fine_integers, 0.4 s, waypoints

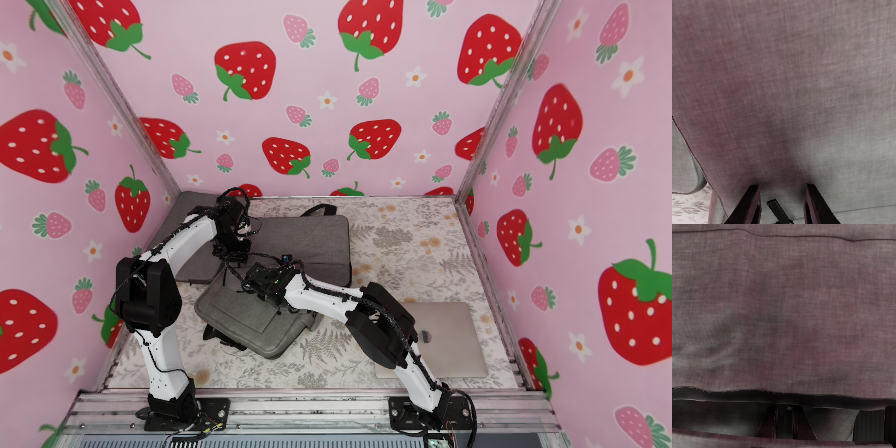R 291 63 64, 42 5 -91, 7 -100 -2, 13. L 410 236 82, 10 -2 -100, -17 -99 0, 29. Camera -92 -88 879, 63 1 -78, 0 -100 -2
29080,6297,6412,-30290,-1004,-6685,1269,41011,23584,8240,31145,-2593,1529,2950

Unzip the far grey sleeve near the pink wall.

29160,2726,6615,-30691,-294,-6662,844,40472,23818,7165,31192,-2635,1076,3044
